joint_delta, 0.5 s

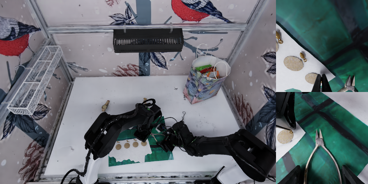R joints 38 88 24 19 -11 -12, 248 -67 18, 42 58 -70, 81 -58 0, 72. L joints -45 117 84 -60 3 -102, 249 37 26, -6 3 -100, 82 -56 -7, 4. Camera -123 64 886, 64 0 -77, -2 -100 -1

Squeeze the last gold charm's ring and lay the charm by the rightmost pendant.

R500500500500500500501 L496481488527491501497
